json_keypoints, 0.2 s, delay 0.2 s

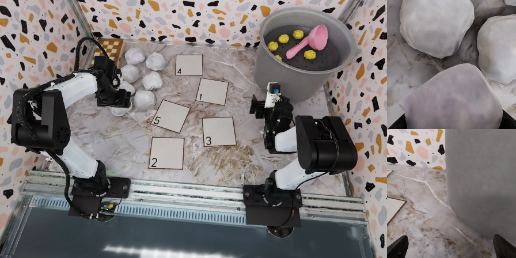R 365 -293 105, 96 2 -27, 5 -100 8, 92. L 329 293 64, 28 -1 -96, -3 -100 1, 77. Camera -169 -36 844, 45 2 -89, 5 -100 0
{"right": {"points": [249.4, -295.9, 138.2, 362.2, -237.4, 100.7, 367.3, -349.1, 109.8]}, "left": {"points": [296.2, 294.7, 179.4, 327.9, 244.7, 64.4, 330.9, 341.3, 63.8]}}

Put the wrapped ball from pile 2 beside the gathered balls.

{"left": {"points": [296.2, 297.4, 150.5, 326.4, 248.5, 34.9, 328.4, 343.6, 34.4]}}
